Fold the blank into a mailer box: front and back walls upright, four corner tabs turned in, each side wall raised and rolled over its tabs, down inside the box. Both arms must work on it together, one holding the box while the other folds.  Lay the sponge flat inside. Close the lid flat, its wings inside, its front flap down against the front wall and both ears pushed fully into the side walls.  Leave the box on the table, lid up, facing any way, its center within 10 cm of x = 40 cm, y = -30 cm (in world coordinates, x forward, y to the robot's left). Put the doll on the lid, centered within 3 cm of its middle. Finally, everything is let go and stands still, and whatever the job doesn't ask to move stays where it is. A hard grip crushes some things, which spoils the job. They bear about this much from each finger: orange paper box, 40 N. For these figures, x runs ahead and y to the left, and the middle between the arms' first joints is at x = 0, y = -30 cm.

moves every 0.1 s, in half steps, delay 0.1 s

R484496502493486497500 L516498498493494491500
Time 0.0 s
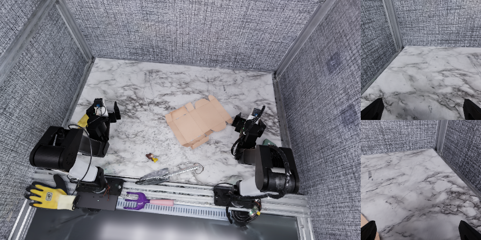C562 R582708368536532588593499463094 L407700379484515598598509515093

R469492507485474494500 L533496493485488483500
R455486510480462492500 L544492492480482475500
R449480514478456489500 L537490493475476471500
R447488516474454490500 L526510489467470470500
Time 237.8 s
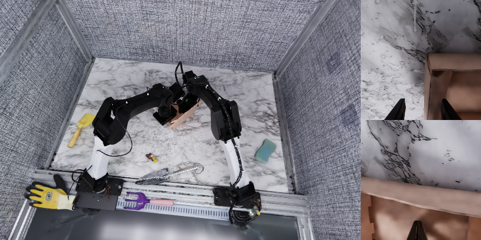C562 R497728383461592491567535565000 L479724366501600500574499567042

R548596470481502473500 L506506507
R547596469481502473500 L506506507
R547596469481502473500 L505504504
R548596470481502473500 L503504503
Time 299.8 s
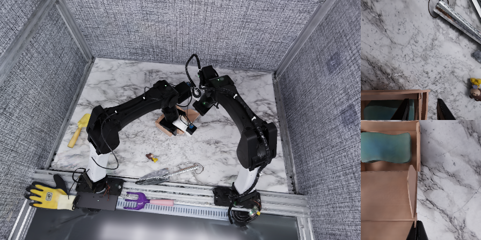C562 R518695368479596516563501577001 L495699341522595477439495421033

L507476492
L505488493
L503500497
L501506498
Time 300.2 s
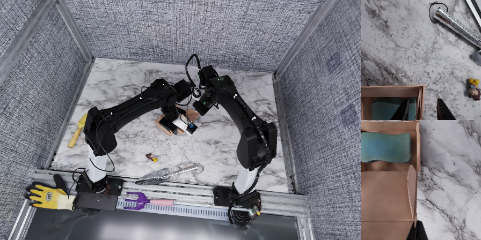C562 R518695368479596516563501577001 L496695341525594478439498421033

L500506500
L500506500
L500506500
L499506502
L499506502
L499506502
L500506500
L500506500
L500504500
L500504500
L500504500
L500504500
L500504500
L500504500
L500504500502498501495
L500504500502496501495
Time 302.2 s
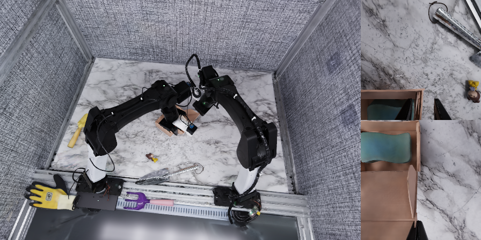C562 R518695368479596516563501577001 L496696340525594477440497420025

L501492503503500499495
L500492500503500499495
L498492499503500499495
L498492499503500499495
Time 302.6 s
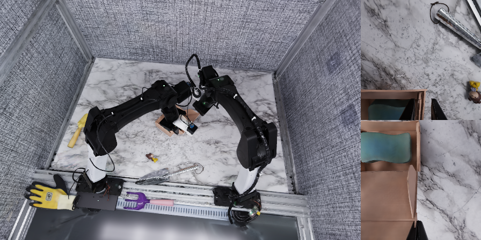C562 R518695368479596516563501577001 L496696340525594478440497420019

L497494501503500499495
L497500501502500501495
L497504501499500502495
L498504499499500502495
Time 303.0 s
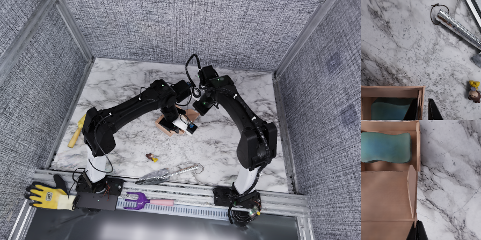C562 R518695368479596516563501577001 L496695340526594479440499420013

L500504500499500502495
L500504500499500502495
L500504500499500502495
hold
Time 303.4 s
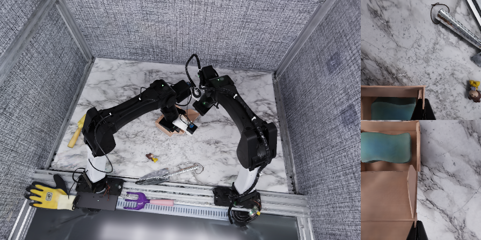C562 R518695368479596516563501577001 L496695340526594479440499420001

hold
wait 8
R500500500500500500524 L500502500500500500524
R500500500500500500524 L500502500500500500524
R500500500500500500515 L500502500500500500517
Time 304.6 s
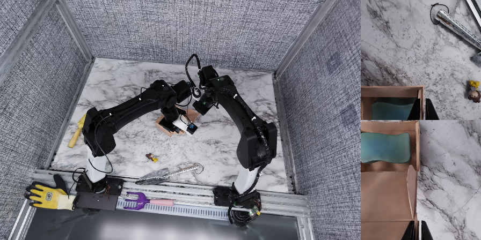C562 R518695368479596516563501577015 L496695340526594479440499420015

hold
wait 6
R506488491496500499505 L493488502502502501500
R511474483494500498505 L485474500502504501500
R514460482494500498506 L481460503504504500507
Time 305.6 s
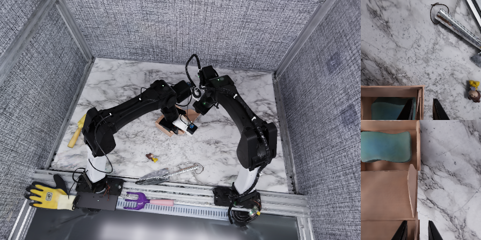C562 R518694368479597515563502577025 L496695340525594479440498420023

R515452484496498499505 L483448506508506497507
R510446495503498503507 L490440520514504491508
R506442502507496505505 L492436531520502487500
R507452498516496515496 L489442532533500483496
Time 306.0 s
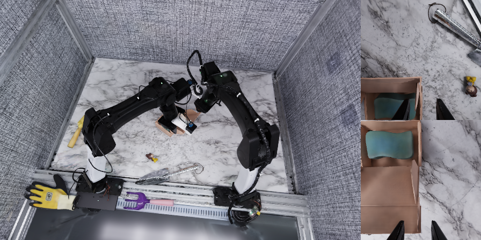C562 R519688367479597515563502577031 L495691341525595481439500421032

R509460493523494524500 L485446528546498477500
R517474479524494527495 L474452516551498475495
R518478477525492529500 L472456511553498476500
R512484481526492527495 L480460513553498476495
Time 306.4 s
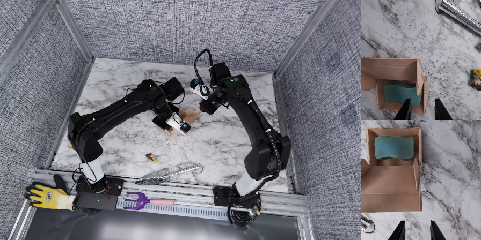C562 R522683364472594521563501578029 L491688342529595492440512421028

R510490485526492527495 L483466517553498476495
R506494491528492528495 L485474522553496476495
R502496494530494529495 L483478526553494474495
R496502500531494530495 L483484532553494474495
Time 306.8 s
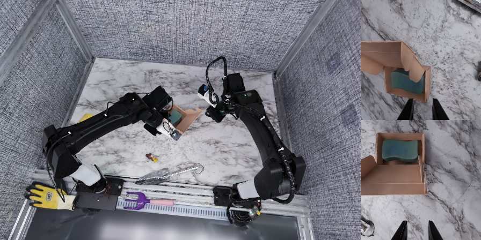C562 R527682357460586531562501579023 L483688340536592514442533425022

R487508506533496530495 L482486536554494472495
R479514509533496532495 L482488540554494472495
R476520512533498532495 L479488541556494473495
R474520511531498531495 L481488542554494472495
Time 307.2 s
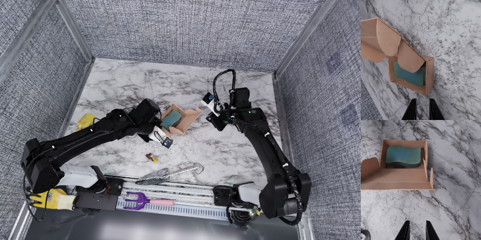C562 R527686354451578538561500579018 L477693340540587529446548431016

R474518511531500531495 L481488544554492472495
R476516512531500531495 L483492549547494473495
R477518508529502531495 L487494551541494477500
R478516513523502524495 L494494560536496480500
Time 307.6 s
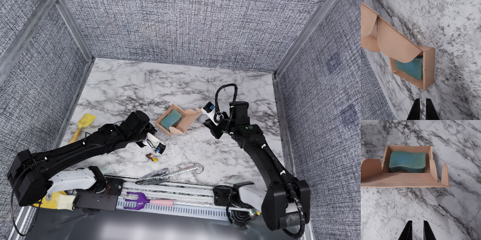C562 R525695351441566546561500579012 L470701342545577545452564440007

R477512515519502518495 L499494564533496483500
R472504521516502513500 L502496567530496484500
R469508520513502511500 L502504565527498485500
R466510521509502510500 L504508560522498487500
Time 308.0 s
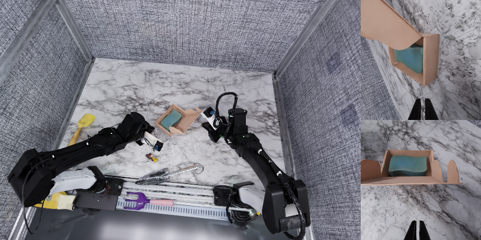C562 R522699351437559550562499579004 L466707349545572553455570444006

R469514524508504507500 L507502552520500488500
R479510522506504507500 L514488542518502488500
R480508522507504505500 L516484536516502487500
R483508521507504505500 L515486534513502488500
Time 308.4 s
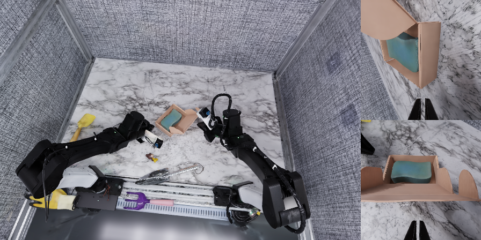C562 R518700352434556551561500579004 L465713354544570556456571445006

R480512518505504504500 L514490531512502492500
R484516513 L511490528509502493500
R486518509501502503500 L511484526509502493500
R488518508 L511482526510500491500
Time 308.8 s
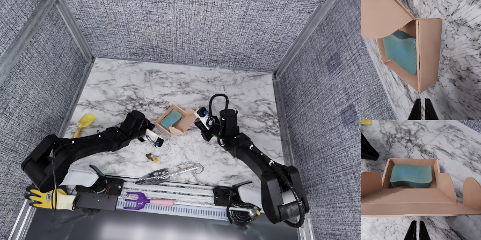C562 R515702353434554551561500579004 L466716356544571555456571445006

R489520506 L513480527510500491500
R488520504499500502500 L514478529510500491500
R491516505 L515474527510500491500
R493512506 L516468526513500490500
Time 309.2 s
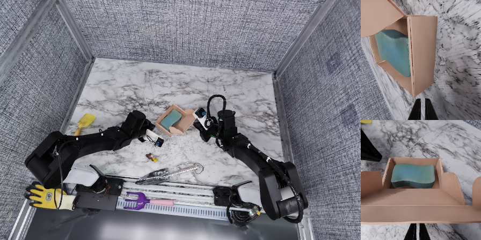C562 R514704353433555551561500580004 L465719357543572554455569443006

R496506505 L516462526515502489500
R496504505 L516460526515502489500
R496506505 L516462524513502490500
R496506505 L515464523513500490500
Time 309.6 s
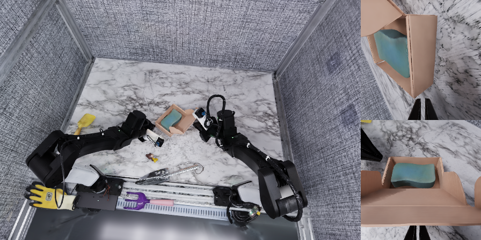C562 R513704354433555550560501580004 L465719357543572554455569444006

R497506503 L513466520512500492500
R499506502 L509474514509500493500
L505482509506500496500
L502488505
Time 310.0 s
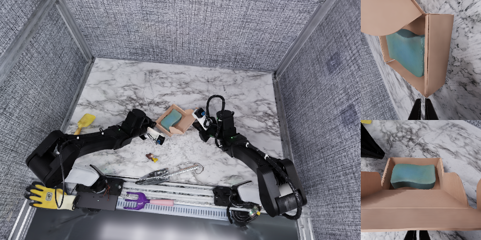C562 R513705354433554551561501579004 L467716360545568557458573447006

L501492503
L500494500
hold
hold
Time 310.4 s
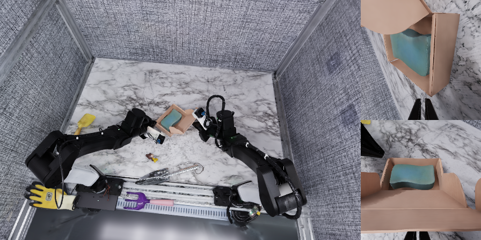C562 R513705354433554551561500579004 L467714360546567558458574448006

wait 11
R494496500 L504508501
R487492501 L510512502
R481488503 L516516504498498499500
R482482508 L519518507
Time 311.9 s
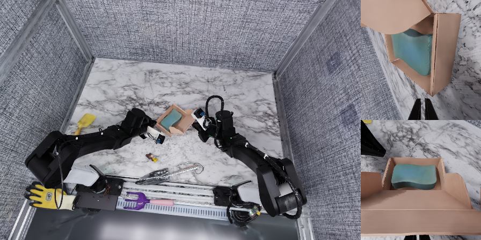C562 R512705353433554550560501580004 L467714360546567558458574448006

R487480512 L516512508
R492478514 L513502510
R497482514 L510500508
R497484512 L508504507
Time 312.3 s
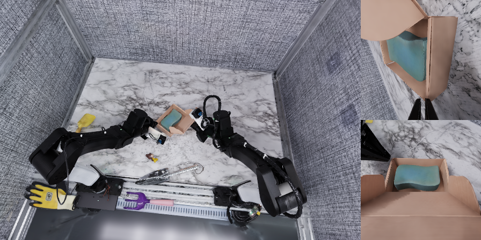C562 R510705353433555550560501580004 L468716361546568558458574447006

R497484512 L508510507
R497482512 L507514505
R496484509 L505512504
R498490506 L504510501
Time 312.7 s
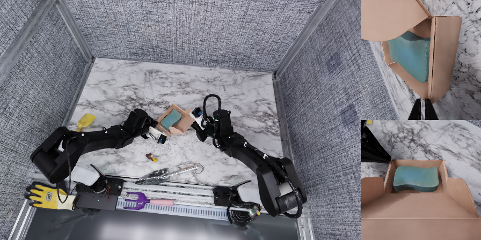C562 R510704354433555551561501579004 L469717361546567558459574447006

R499496502 L500516496497496503500
L495526491493496506500
L492534486490496509500
L487540484489496511500
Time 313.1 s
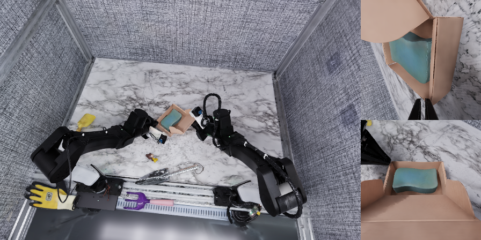C562 R510703354433554551561501579004 L469717361546567559459575447006

L485546479487498512500
L483548478487498512500
L482550476484498513500
L482550476484498513500
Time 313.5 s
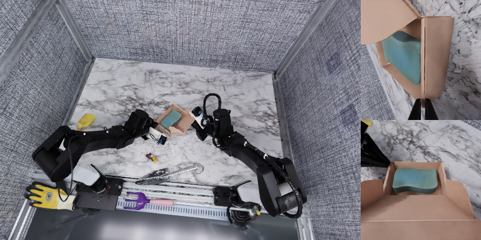C562 R510703355433554551561501579004 L468719360544569557457572445006

L482548476484498513500
L481550473484498513500
L477554472483498515500
L476560469481498516500
L476560467481498516500
L476560469481498516500
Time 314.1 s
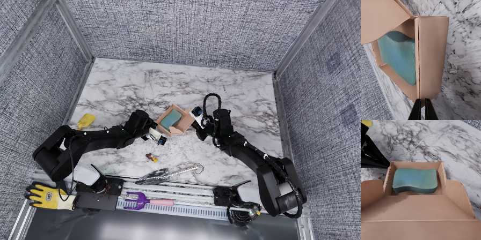C562 R510703355433554551561501579004 L468720360544570556457571445006

L475560466481498516500
L475558466481498516500
L475558466481498516500
L475560466481498516500
L476556469482498514500
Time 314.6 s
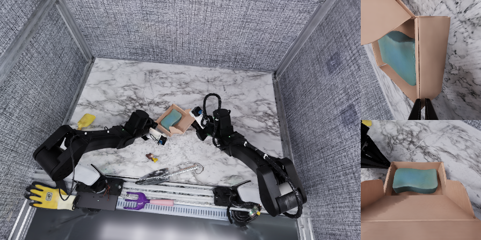C562 R510703355433554551561501579004 L468720360544570557457572445006

L476556469482498514500
L476556469482498514500
L476556467481498516500
L476556469481498516500
R494496504 L476556469482498514500
R490492509 L476556469482498514500
R485488511 L476556469482498514500
R484492513 L476556469482498514500
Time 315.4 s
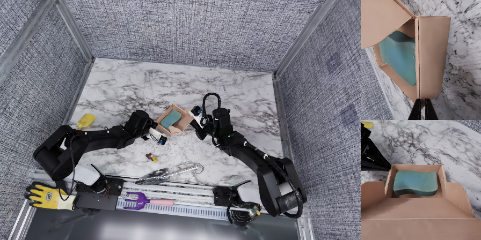C562 R508701355432553551560500580004 L468720360544570557457572445006

R484500513 L476556467481498516500
R483504515493502497500 L476556469481498516500
R483506517493504497500 L476556469481500516500
R481506516493504497500 L476556469481500516500
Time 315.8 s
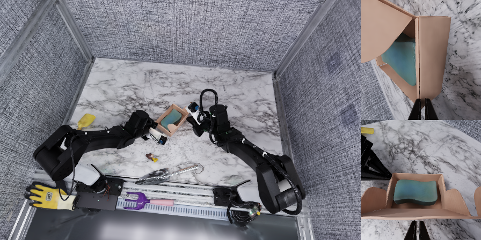C562 R505698358432552552560499580004 L468720360543570557458572445006

R481508516493504497500 L476556467481500516500
R480510518493504497500 L476556467481500516500
R479512520494504498500 L476556469481500516500
R479514520494502498500 L476556469481500516500
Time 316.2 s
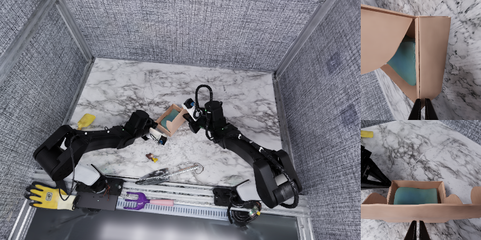C562 R501696361432552552560499580004 L468720360543570557458572445006

R479516520494502498500 L476556467481500516500
R479516522494504498500 L476556467481500516500
R478516524 L476556469481500516500
R478518524 L476556467481500516500
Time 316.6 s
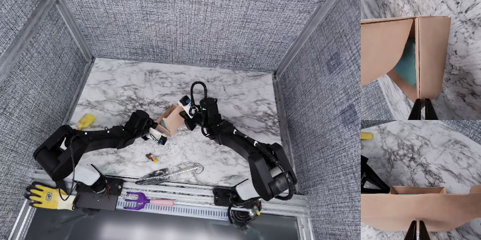C562 R497697364432553551560500580004 L468720360543570557458572445006

R478520524 L476556467481500516500
R478522524 L476556467481500516500
R478524524 L476556469481500516500
R480522524 L476556469481500516500
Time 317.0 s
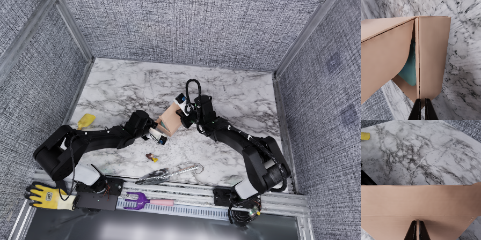C562 R492698367433554550560501580004 L468720360543570557458572445006

R486518518 L476556467481500516500
R489518517 L476556469481500516500
R490518515 L476556469481500516500
R489518517 L476556467481500516500
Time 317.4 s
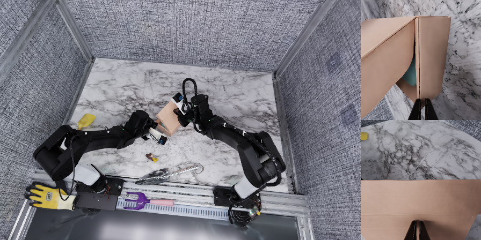C562 R490700369433554550561501580004 L468720360543570557458572445006

R493516512 L476556469481500516500
R493518512 L476556469481500516500
R491518512 L476556469481500516500
R490522513 L476556467481500516500
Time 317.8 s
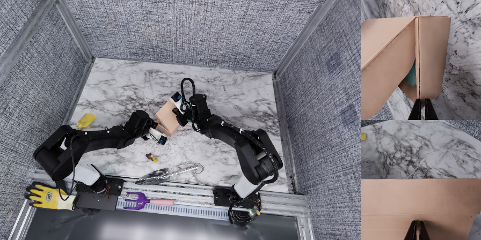C562 R488701370433554551561501579004 L468720360543570557458572445006

R491520512 L476556467481500516500
R496516509 L476556469481500516500
R500514506 L476556469481500516500
R500512506 L476556467481500516500
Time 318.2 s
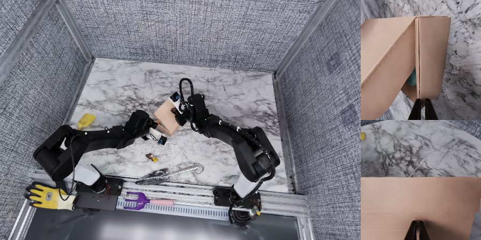C562 R487703371433554551561501579004 L468720360543570557458572445006

R500512504 L476556467481500516500
R500512504 L476556467481500516500
R501508503 L476556467481500516500
L476556469481500516500
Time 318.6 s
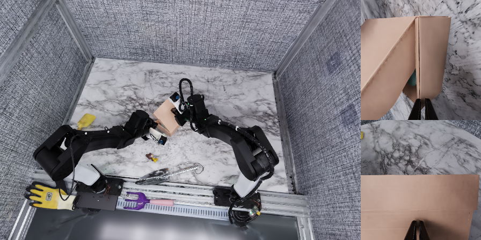C562 R487704372433554551561501579004 L468720360543570557458572445006

L476556469481500516500
L476556467481500516500
L476556467481500516500
R496508505 L476556467481500516500
R491518512 L476556469481500516500
R488526515 L476556469481500516500
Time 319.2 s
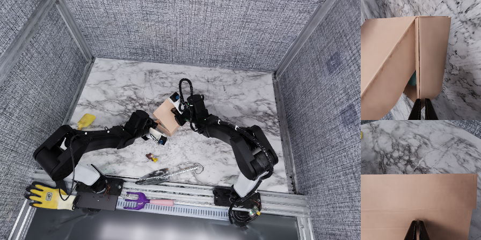C562 R487705373434554551562501579004 L468720360543570557458572445006

R487528512 L476556467481500516500
R487524510 L476556467481500516500
R486520509 L476556467481500516500
R488520508 L476556469481500516500
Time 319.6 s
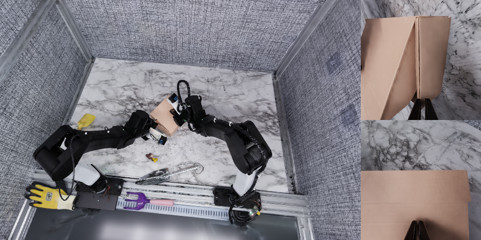C562 R485710374434556551562501579004 L468720360543570557458572445006

R491518507 L476556467481500516500
R493512506 L476556467481500516500
R497510503 L476556469481500516500
R497512503 L476556467481500516500
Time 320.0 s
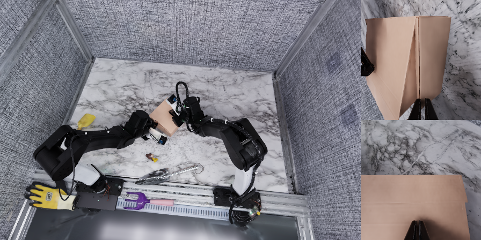C562 R484713375434555551562501579004 L468720360543570557458572445006

R497514501 L476556467481500516500
R498520499 L476556467481500516500
R499520497 L476556469481500516500
R500516496 L476556469481500516500
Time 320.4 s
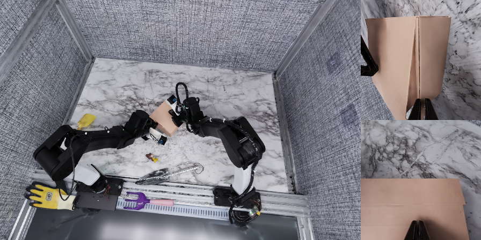C562 R483715376434554551562501579004 L468720360543570557458572445006

R500512494 L476556467481500516500
R501510492 L476556467481500516500
R503510493 L476556467481500516500
R503512493 L476556467481500516500
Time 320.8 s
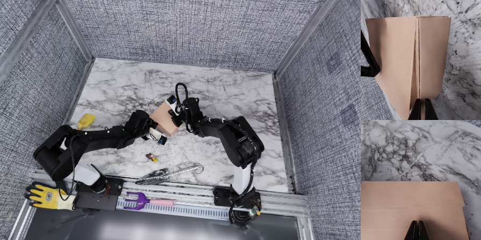C562 R483715376433553552562500579004 L468720360543570557458572445006

R505512493 L476556467481500516500
R503512493 L476556467481500516500
R503510493 L476556469481500516500
R501508496 L476556469481500516500
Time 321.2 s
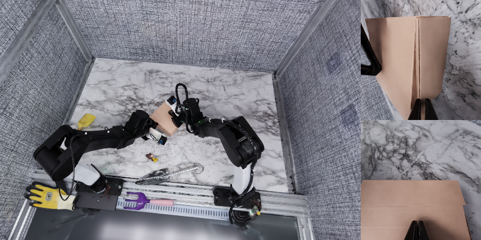C562 R483716376433554552562501579004 L468720360543570557458572445006

R501504498 L476556467481500516500
L476556467481500516500
L476556469481500516500
L476556467481500516500
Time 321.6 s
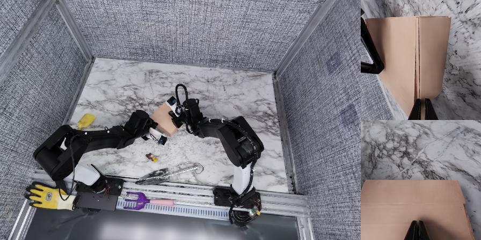C562 R483717375434555551561501579004 L468720360543570557458572445006

R500502500 L476556467481500516500
R500504500 L476556467481500516500
R500508500 L476556469481500516500
R500510500 L476556469481500516500
R503516497499500497500 L476556467481500516500
R505522493495500496500 L476556467481500516500
R507528492494500493500 L476556469481500516500
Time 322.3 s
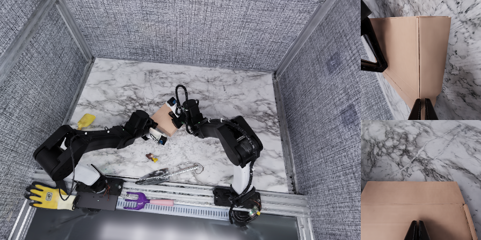C562 R483718375434555551561501579004 L468720360543570557458572445006

R509536488490500492500 L476556467481500516500
R512544485487500490500 L476556467481500516500
R515554482484502487500 L476556469481500516500
R517564479482502486500 L476556467481500516500
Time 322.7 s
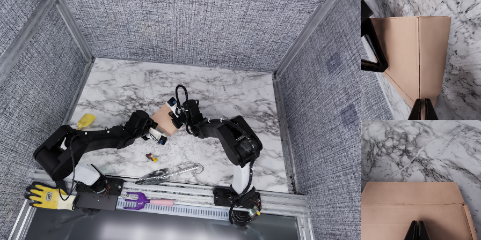C562 R483718376434554551562501579004 L468720360543570557458572445006

R520572476479502483500 L476556467481500516500
R519572473479500483500 L480542475485500511500
R522572472477502482500 L486530482490500509500
R522570472477502482500 L492516488493500506500
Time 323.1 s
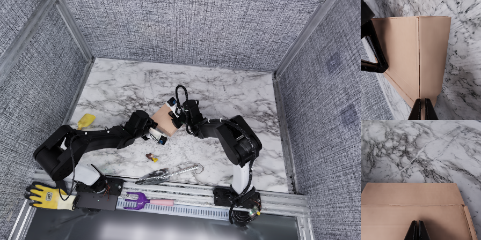C562 R483718376433554552561501579004 L468720360543570557458572445006

R522570472477500482500 L496504494497500503500
R522572472477502482500 L485496488499500502500
R522572472477502482500 L477488482503500499500
R522570472477502482500 L472482478503500497500
R522570472477502482500 L474474485507500494500
R522570472477500482500 L478470502495492485500
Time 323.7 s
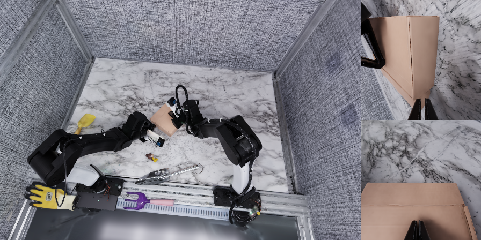C562 R483718376433554552561501579004 L466719357543570557458572444006

R522570472477502482500 L479470509482488480500
R522570472477502482500 L481474516469482475500
R522570472477502482500 L489466522465480469500
R522572472477500482500 L495460524464480466500
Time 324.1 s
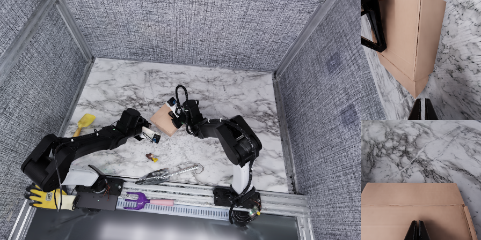C562 R483718376433554552561501579004 L460716359543572554467569435006

R522570472477500482500 L495466519459480467500
R522572472477502482500 L494474515457482468500
R522570472477502482500 L495480513455482467500
R522570472477502482500 L496484511454482469500
